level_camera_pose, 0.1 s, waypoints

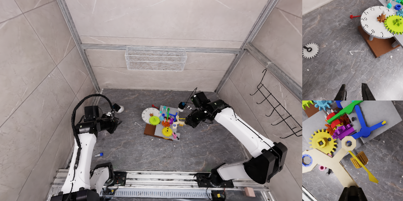R 239 645 388, -25 94 24, 70 0 71, 13. L -173 627 377, 46 67 58, 78 1 -63, 22. Camera 849, 2 76 65, 100 -3 0
R560661347475594524570500571013 L457657344546567558578501437022

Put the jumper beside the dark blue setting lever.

R555656357478594525574499567000 L457657344545568558578501438021
